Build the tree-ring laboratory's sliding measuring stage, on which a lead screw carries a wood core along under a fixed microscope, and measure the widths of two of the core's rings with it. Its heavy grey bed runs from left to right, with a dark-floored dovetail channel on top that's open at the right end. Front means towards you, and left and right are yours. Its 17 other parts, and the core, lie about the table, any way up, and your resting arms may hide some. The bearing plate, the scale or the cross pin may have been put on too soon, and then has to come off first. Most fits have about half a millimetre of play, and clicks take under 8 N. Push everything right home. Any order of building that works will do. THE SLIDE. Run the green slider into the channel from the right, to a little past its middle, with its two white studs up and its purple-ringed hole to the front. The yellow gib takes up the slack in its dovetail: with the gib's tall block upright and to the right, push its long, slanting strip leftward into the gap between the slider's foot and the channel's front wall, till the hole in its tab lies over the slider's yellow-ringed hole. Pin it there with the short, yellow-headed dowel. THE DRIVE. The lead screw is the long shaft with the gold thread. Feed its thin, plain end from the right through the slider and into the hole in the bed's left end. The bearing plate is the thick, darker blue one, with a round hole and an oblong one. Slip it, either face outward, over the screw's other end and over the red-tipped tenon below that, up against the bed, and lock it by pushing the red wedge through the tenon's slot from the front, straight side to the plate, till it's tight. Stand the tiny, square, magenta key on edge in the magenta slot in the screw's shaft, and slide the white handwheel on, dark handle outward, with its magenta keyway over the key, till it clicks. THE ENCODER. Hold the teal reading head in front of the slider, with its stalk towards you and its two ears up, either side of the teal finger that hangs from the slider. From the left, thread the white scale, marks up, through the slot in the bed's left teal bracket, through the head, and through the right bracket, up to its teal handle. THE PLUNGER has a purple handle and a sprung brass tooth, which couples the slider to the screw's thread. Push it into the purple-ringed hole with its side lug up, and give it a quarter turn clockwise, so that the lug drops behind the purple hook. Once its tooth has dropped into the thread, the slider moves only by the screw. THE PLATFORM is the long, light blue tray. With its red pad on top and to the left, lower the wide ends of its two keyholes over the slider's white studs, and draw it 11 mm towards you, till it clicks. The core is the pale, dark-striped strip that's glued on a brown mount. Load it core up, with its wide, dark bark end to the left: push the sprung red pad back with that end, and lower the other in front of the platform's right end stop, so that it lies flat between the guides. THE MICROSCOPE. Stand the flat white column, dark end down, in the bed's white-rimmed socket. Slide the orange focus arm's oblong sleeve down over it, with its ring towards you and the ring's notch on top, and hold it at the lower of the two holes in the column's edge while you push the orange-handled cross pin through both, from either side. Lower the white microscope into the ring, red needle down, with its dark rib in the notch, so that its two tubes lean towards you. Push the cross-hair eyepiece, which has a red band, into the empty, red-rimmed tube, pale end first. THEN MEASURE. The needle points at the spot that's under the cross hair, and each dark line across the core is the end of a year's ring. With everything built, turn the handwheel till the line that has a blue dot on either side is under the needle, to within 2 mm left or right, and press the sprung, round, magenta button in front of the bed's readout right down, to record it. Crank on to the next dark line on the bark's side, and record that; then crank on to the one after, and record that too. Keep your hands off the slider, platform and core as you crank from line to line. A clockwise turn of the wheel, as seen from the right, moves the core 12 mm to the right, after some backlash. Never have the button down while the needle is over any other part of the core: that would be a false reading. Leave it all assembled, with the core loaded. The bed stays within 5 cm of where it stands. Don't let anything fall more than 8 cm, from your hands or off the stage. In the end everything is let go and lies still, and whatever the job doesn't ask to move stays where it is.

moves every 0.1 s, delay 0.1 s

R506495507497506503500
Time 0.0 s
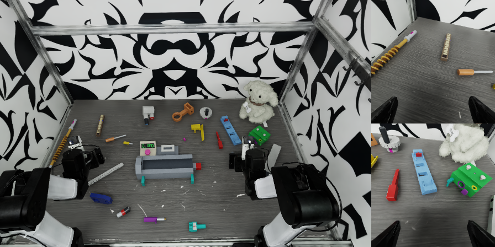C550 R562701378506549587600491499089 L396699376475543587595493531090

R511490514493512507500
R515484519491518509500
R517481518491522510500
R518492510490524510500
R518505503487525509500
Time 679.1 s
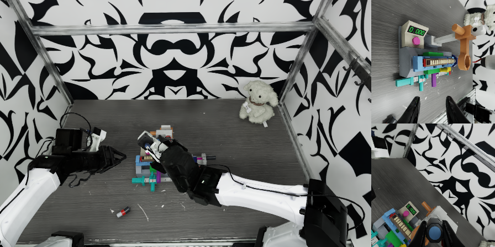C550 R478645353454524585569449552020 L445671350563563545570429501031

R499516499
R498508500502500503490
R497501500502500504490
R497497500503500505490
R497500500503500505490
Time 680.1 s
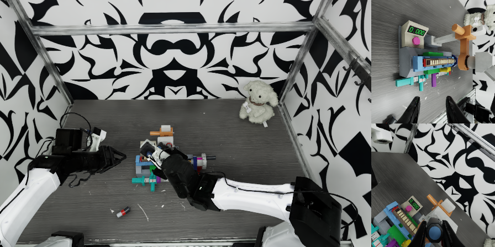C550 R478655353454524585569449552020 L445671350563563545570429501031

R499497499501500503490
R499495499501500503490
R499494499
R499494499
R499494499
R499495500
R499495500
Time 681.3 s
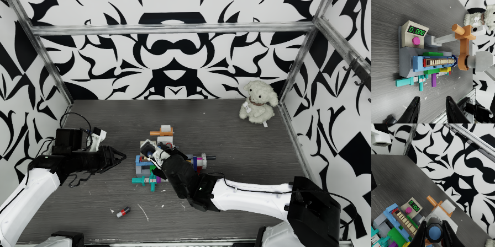C550 R478654353454522586570450551020 L445671350563563545570429501031

hold
R500501500
R501502500
R501503500
R501504500
R500504500
R499504500
R499506500
R499507500
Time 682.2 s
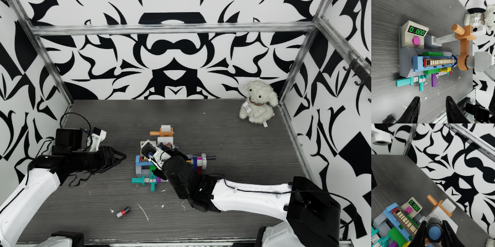C550 R478655353454522586570450551020 L445671350563563545570429501031

R499509500
R498510500
R498510501
R498508501
R498507501
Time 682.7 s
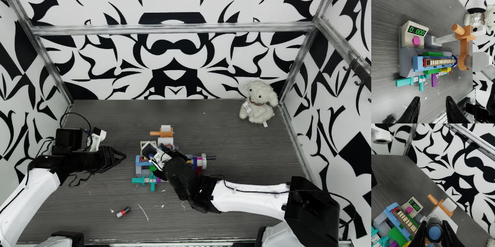C550 R478656353454521586571451550020 L445671350563563545570429501031

R499506500
R499506500
R499506500
R499506501
R499505500
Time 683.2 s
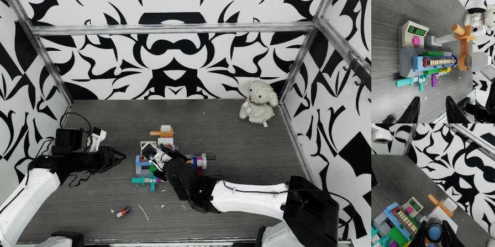C550 R478657353454521586571451551020 L445671350563563545570429501031

R499503500
hold
R499502499
R499503499
R499504499
R499504499
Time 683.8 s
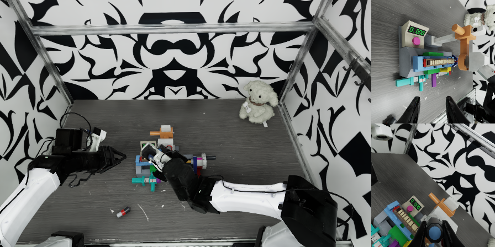C550 R478658353454522586570450551020 L445671350563563545570429501031

R499503499
R499503499
R499503499
R499504499
R499504499
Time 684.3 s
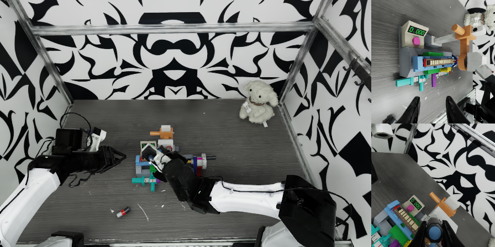C550 R478659353454522586570450551020 L445671350563563545570429501031

R499504499
R499504499
R499505499
R499504499
R499502499
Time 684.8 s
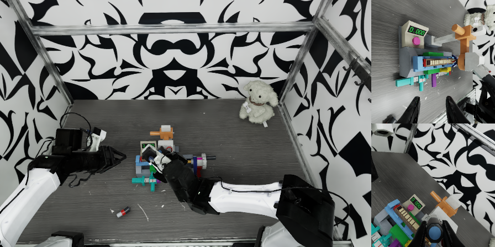C550 R478661353454522586570450551020 L445671350563563545570429501031

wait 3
R500499500
R501498501499501500490
R500498501
R500498501
R500498501499500500519
R500498501499500500519
R500498501499500500515
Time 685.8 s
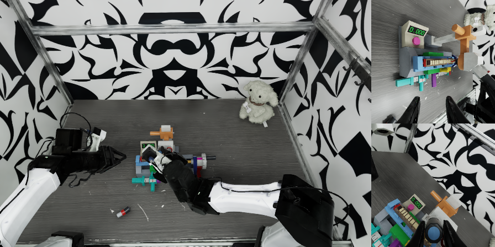C550 R478661353454522586570450551023 L445671350563563545570429501031

hold
hold
hold
hold
hold
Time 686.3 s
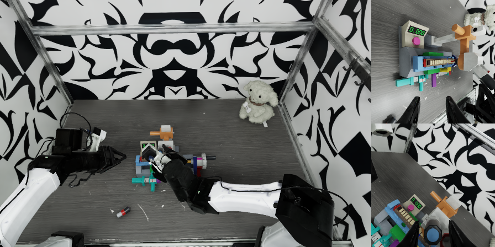C550 R478661354454523586571451551038 L445671350563563545570429501031

hold
hold
R500498500
R500498500
R500498500
R500498500
R500498500
R500498500
R500498500
R500498500
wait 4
R503497493 L500498507493496497469
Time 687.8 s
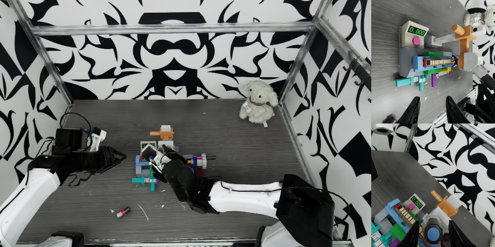C550 R478661354454523586570450551038 L445671350563563545570429501031

R506496485 L500495513486492495469
R512496478500499500500 L499494518480489493488
R517503473499499497500 L498495517477487492500
R524516472497497491500 L498498514475486492500
R527524474496495486500 L498500512474486492500
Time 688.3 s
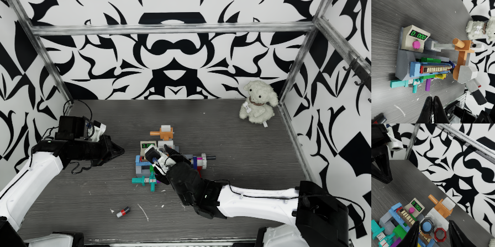C550 R481654348451518585572453551038 L445668358562567541566427520000

R531533473494493481500 L498502511475486492500
R532538470494490478505 L498503510475486492500
R526540473494489479505 L498504505479488493500
R521546473493487476500 L498503506478488493500
R517550472492485474500 L498503508477487492500
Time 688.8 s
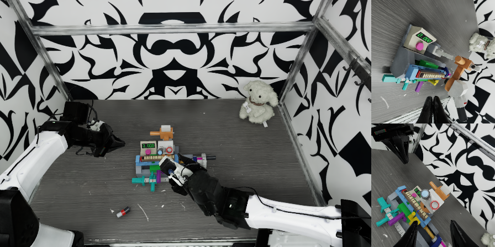C550 R492655339447526581563449558042 L445667364561572533555431547000

R503552475491482472500 L498504512475486492500
R490551478491480472500 L499506512473485492500
R477550481490478472500 L499508510472485492500
R471544483490478474500 L499508509472484492500
R469538483490477477500 L498510507471484492500
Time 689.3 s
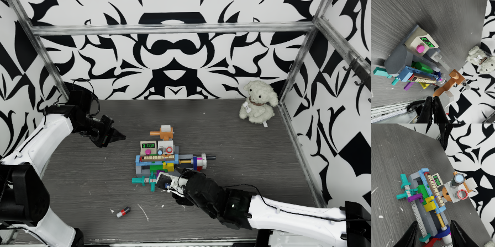C550 R490667332441547566536442573042 L444667373561575525541443571000

R471537482489477478500 L498511507471483492500
R473540480488477479500 L498512506470483493500
R476542479487477479500 L499513506470483493500
R479544477486476479500 L508518502470483493500
R481545477485476480500 L518523499469483494500
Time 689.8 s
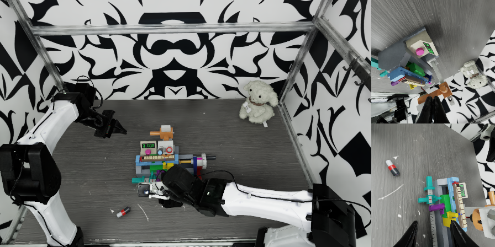C550 R477676328439566544505448585042 L443670381561577517523463590000

R484543476485477482500 L529528494471485495500
R487542476485479483500 L537530492473486496500
R492538477487482485500 L536527491478488496500
R489538478485481486500 L529529492481489497500
R486539479483480485500 L523533492482490498500
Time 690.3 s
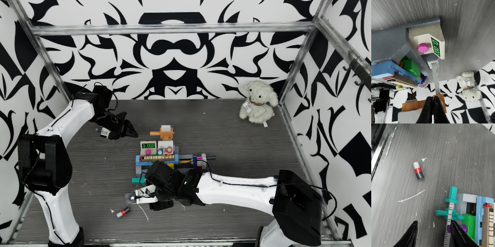C550 R469685323442579520478461590042 L454677382562578507507485599000

R478538486482480486500 L517534492485492498500
R477536489482481487500 L511532492488494499500
R482533490483483488500 L508526491491496499500
R493528488486487489500 L505520493493498499500
R499527486487488490500 L503517492493499499500
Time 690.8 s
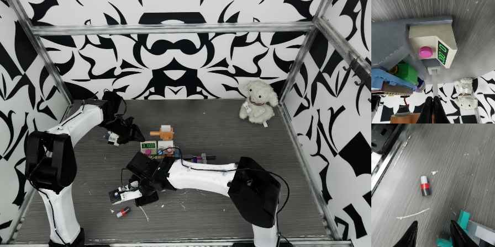C550 R455692324447585498460477589042 L459684382563578505500493600000

R502528486488489490500 L502515491493499499500
R500529489488490491500 L502514489492499499500
R502530490489492491500 L502514488492499499500
R504528489489493491500 L501514488492500499500
R505526489490493491500 L502512489492500499500
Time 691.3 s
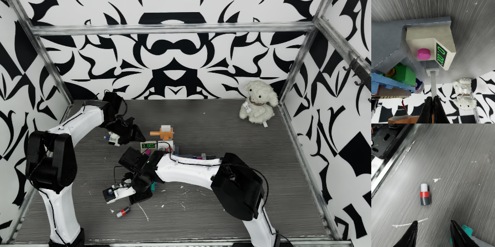C550 R450694324450586488452485587042 L459686382563578506499494600000

R504525489490493492500 L502507492494500499500
R505526489491493492500 L501502494496500500500
R506527489491494492500 L501499495
R509525488491495492500 L500499497
R511523488492496492500
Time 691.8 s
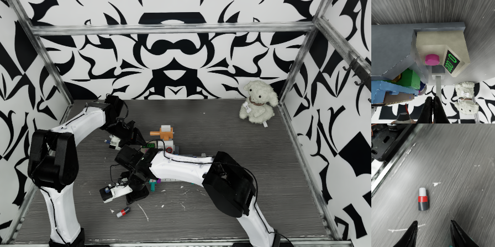C550 R447696324451586483449488585042 L459689380563578501499500600000

R512522489493496492500
R511521489493496493500
R511522489494496493500
R511522489493497493500
R510520490494497493500
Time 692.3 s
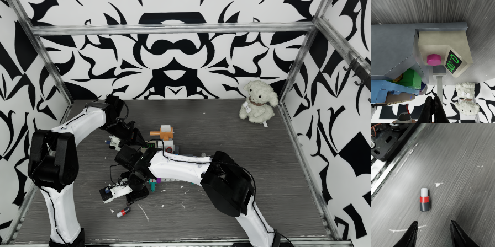C550 R448697324453586480447491585042 L459689380563578500499500600000

R508514493496498495500
R505505496498499498500
R501499499
hold
hold
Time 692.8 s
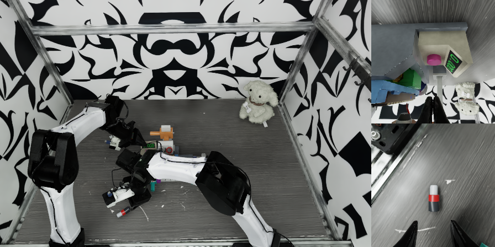C550 R450702322458587475445498584042 L459689380563578500499500600000

hold
R496507497
R492513494501500500500
R489518492
R490522493
R491523492
R492521493
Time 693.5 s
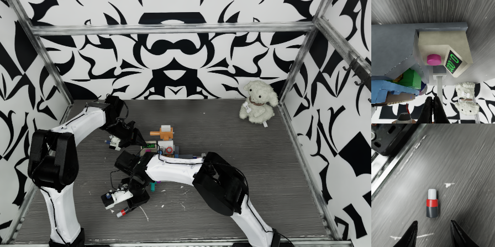C550 R448705321457587475445497583042 L459689380563578500499500600000

R493518495
R495515496
R495515496
R496516496
R495518496501501498500
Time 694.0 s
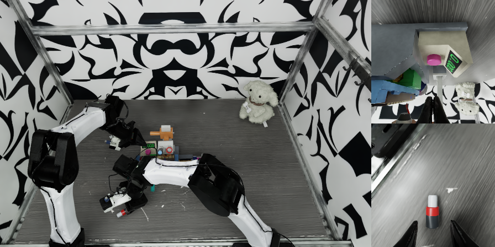C550 R446708320457586474444497583042 L459689380563578500499500600000

R496516496501501498500
R497513497501502498500
R498510498501502498500
R498508499501502498500
R499508498501502498500
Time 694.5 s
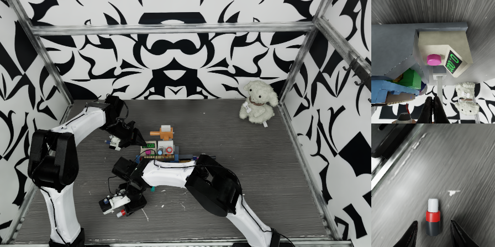C550 R445710319457586474444497583042 L459689380563578500499500600000

R499508499501502498500
R499508498
R500506499
R500504500
hold
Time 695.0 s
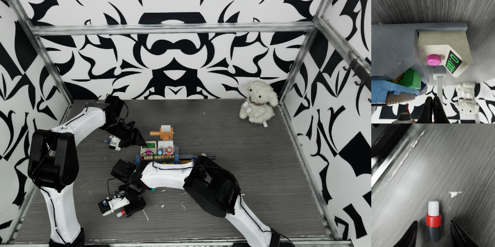C550 R445712318458587475445497584042 L459689380563578500499500600000

hold
R501500500500500500466
R501500500500499500466
R501500500500499500483
R501500500500499500490
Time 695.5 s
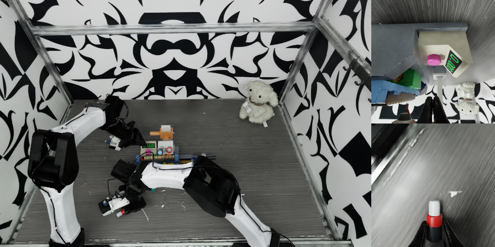C550 R445712319458587476446497584019 L459689380563578500499500600000

R501500500500500500490
R501500500500500500490
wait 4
R502486499
R503473500499501499490
R512457498497507498490
R518441497495512498490
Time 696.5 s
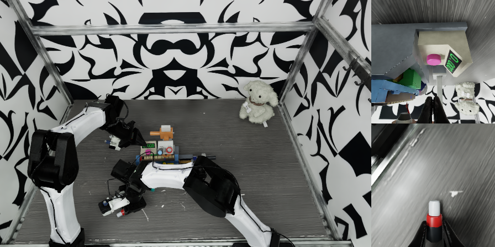C550 R445712318458588476446498584019 L459688380563578501499500600000

R525426494494519499490
R530421491492523500490
R538428487490525498490
R541438486489526497490
R545447485488527496490
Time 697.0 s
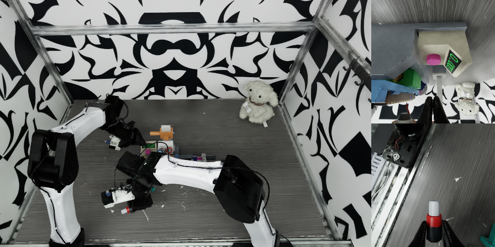C550 R455692314458587476462507592019 L459688380563578501499500600000

R546451484487528496490
R544454486487528496490
R540456488487528497490
R531462496487528497490
R523467502487527496490
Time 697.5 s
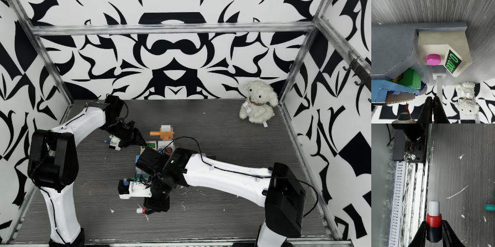C550 R473675307456587478496523597019 L459688380563578501499500600000

R516470507487527497490
R513469509487527497490
R511462510487527500490
R509457510488526502490
R510456508488526503490
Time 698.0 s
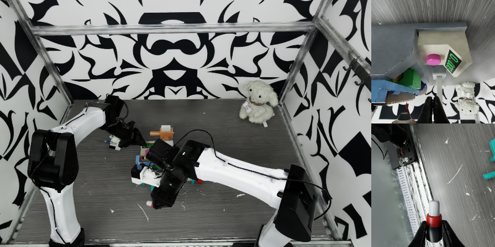C550 R479670311457588479530536588019 L459688380563578501499500600000

R511458506488525502490
R512459506488525502490
R512459506488525502490
R513460505488526502490
R513460504487526502490
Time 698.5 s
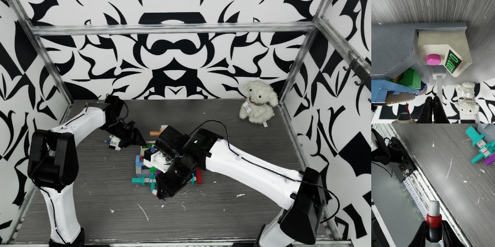C550 R483662314454587480554545571019 L459688380563578501499500600000

R514461503487526502490
R514461503487525502490
R515461502488525502490
R516461502488525503490
R517462501488525503490
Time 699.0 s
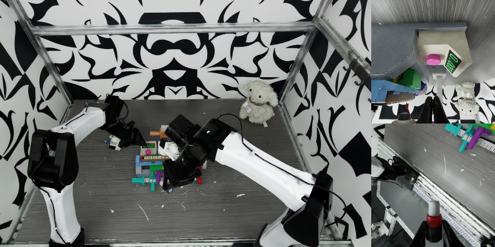C550 R487655317451585481574552542019 L459688380563578501499500600000

R517462500488525503490
R517463499488525503490
R517464499487525503490
R511471507487525503490
R504477515487525503490
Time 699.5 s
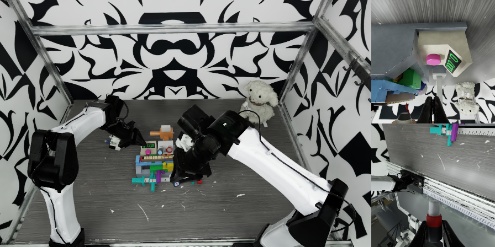C550 R494646320447583484584554505019 L459688380563578501499500600000

R494488525489522503490
R487498532490520502490
R483504535491517502490
R482504537493516504490
R483501537495515505490
